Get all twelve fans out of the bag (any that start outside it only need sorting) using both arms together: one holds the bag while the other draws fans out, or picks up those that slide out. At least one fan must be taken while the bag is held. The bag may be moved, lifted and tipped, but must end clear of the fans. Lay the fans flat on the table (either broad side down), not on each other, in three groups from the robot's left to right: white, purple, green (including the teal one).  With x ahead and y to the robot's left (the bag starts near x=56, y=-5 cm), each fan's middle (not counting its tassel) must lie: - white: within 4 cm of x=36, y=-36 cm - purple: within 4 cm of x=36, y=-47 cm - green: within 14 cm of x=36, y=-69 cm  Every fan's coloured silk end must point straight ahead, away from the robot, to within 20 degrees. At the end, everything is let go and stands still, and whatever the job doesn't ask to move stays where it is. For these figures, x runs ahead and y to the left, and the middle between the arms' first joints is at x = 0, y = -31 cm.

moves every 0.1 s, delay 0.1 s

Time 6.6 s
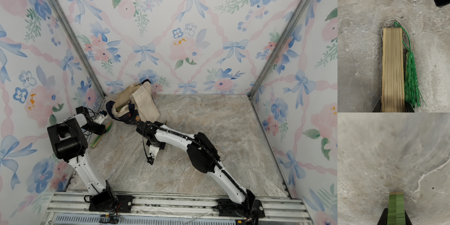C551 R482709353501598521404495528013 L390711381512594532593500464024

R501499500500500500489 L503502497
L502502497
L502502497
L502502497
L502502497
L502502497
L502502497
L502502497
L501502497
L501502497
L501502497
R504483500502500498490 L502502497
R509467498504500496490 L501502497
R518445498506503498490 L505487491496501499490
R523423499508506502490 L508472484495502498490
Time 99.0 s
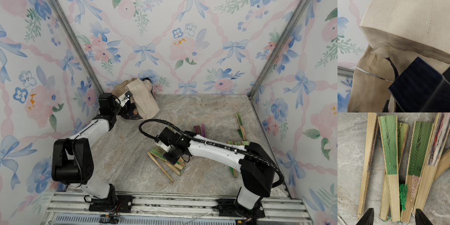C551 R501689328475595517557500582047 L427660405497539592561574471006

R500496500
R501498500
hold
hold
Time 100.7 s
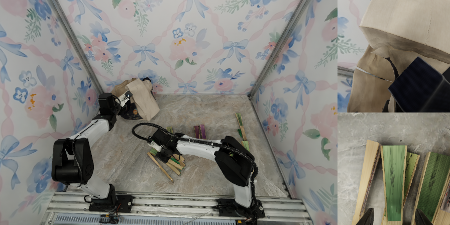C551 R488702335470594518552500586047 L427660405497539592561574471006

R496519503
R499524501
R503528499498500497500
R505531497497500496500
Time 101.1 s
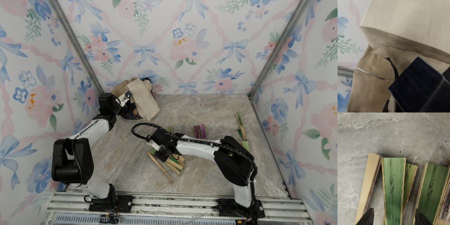C551 R486701336466592521551500586047 L427660405497539592561574471006

R506528497497500495500
R506525497497500496500
R506522497497500496500
R505521497497500496500
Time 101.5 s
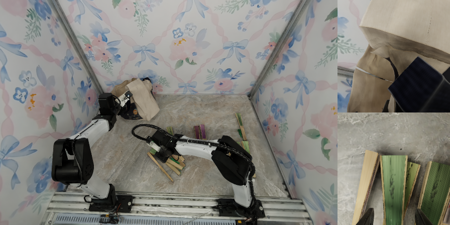C551 R486704336467592520551500586047 L427660405497539592561574471006

R506521497498500496500
R506521498498500496500
R506520498498500496500
R505518498498500497500
R503511499
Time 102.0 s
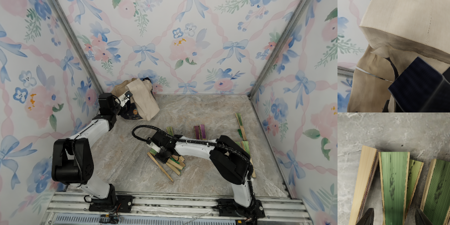C551 R487707335469593518551500586047 L427660405497539592561574471006

R501504500
R499499501
hold
hold
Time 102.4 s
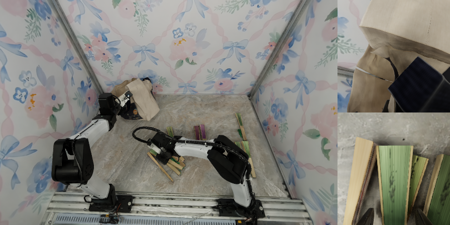C551 R487709335470594518551500586047 L427660405497539592561574471006

hold
hold
R500499500500500500464
R500499500500500500464
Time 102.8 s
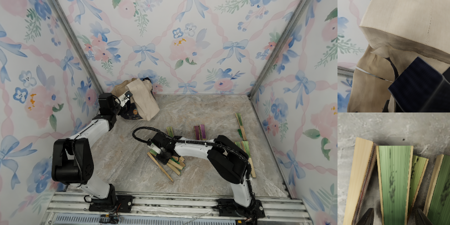C551 R487709335470594518551500586039 L427660405497539592561574471006

R500499500500500500481
R501500499499500499482
R501499499499500500482
R501499499499500500482
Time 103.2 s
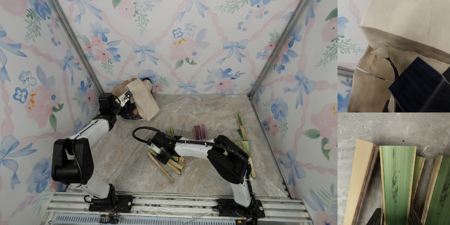C551 R487709335469593518551500586030 L427660405497539592561574471006

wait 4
R507489494498500497490
R514478490496500494490
R513456493497501495490
R509436500499502498486
R518430520503507504486
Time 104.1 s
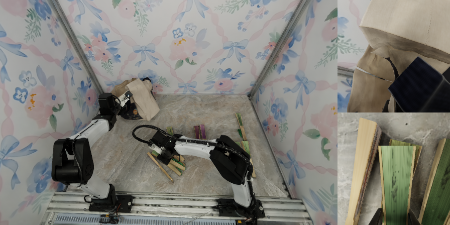C551 R491705332476596513551501586026 L427660405497539592561574471006

R532435536506512507486
R500500500500500500490
R500500500500500500490
R491509490499497499490
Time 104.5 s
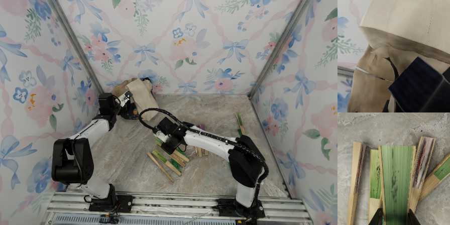C551 R495691339472595517556502582026 L427660405497539592561574471006

R498497500
R500494507503501502490
R501494507503502501490
R500494507503501501490
R500494506503501501490
R499494505503501501490
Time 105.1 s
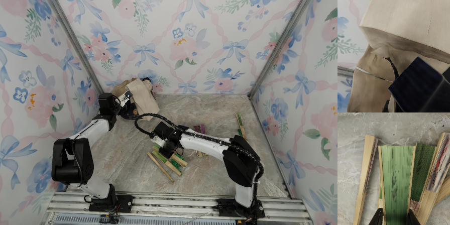C551 R493693335473595513554504584026 L427660405497539592561574471006

R499494504503501501490
R498494503
R498495502
R498496501
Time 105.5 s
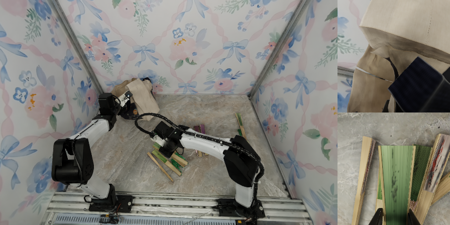C551 R493692336473595515554503584026 L427660405497539592561574471006

R499498500
hold
hold
R511495508500503501490
R524491517500506502490
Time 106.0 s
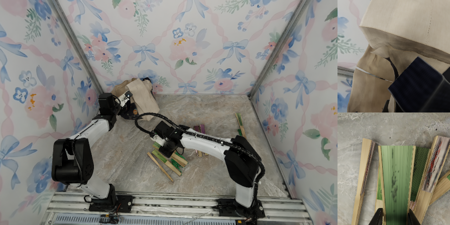C551 R493692337472595516554502584026 L427660405497539592561574471006

R549488530500512501490
R569490537499517500490
R579495538498518499490
R581499535497518498490
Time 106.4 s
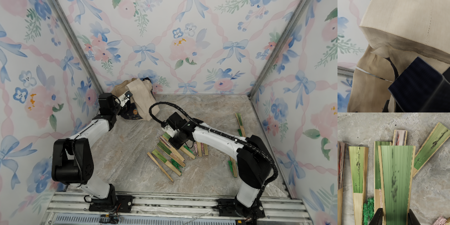C551 R509686348473593523568501574026 L427660405497539592561574471006

R578504532496517498490
R576507531495517498490
R576510531495517499490
R575511531495517500490
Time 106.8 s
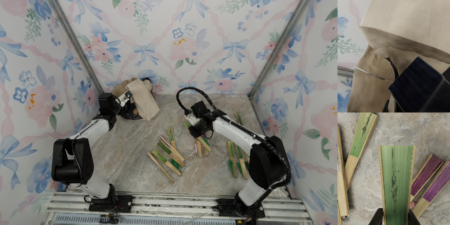C551 R537684362480593530584501554026 L427660405497539592561574471006

R574513531495517500490
R572516532494516500490
R569519536494516501490
R568521538494517501490
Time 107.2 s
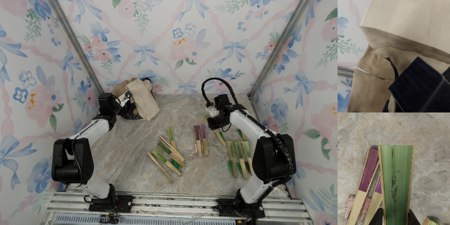C551 R564685373488594533595501532026 L427660405497539592561574471006

R563522534495516501490
R557522531495515501490
R554523530495514502490
R554524532496515502490
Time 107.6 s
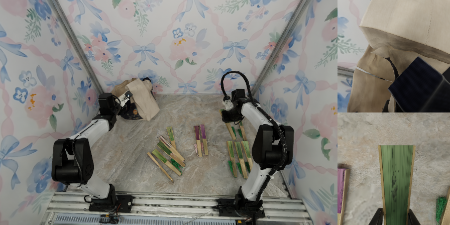C551 R586688385495594534599501512026 L427660405497539592561574471006

R550526534498514501490
R545528534501514501490
R526535525501508501490
R511541518502504501490
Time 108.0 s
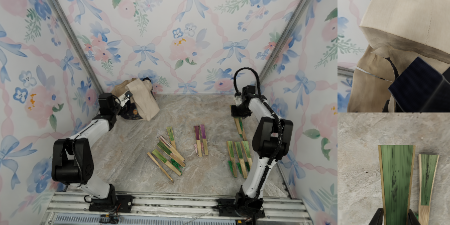C551 R603692396501593537600500498026 L427660405497539592561574471006

R501544508500501501490
R498547500497501502490
R497546494494501502490
R497542491493501503490
